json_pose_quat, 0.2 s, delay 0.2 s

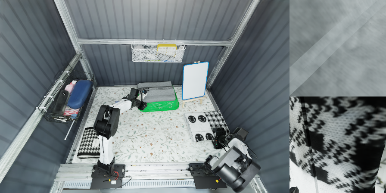R 203 -413 43, 60 4 -80, -79 -3 -61, 88. L 470 94 74, 50 -43 -75, -64 -77 1, 68. Camera -131 90 864, 65 -1 -76, -1 -100 1
{"right": {"position": [0.203, -0.413, 0.043], "rotation": [0.237, -0.685, 0.654, -0.215], "gripper": 0.088}, "left": {"position": [0.470, 0.094, 0.074], "rotation": [0.125, 0.880, -0.319, 0.330], "gripper": 0.068}}

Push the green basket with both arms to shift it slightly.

{"right": {"position": [0.169, -0.403, 0.055], "rotation": [0.244, -0.699, 0.645, -0.189]}, "left": {"gripper": 0.067}}
